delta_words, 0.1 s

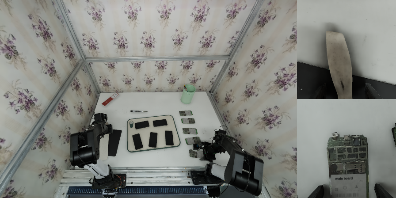R 353 883 274, -37 93 5, 13 0 99, 67. L -334 879 453, -7 91 40, 99 0 16, 51. Camera 899, -1 75 67, 100 1 0

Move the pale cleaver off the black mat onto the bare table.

R right 0 open 1 L right 0 tipaway 0 close 1
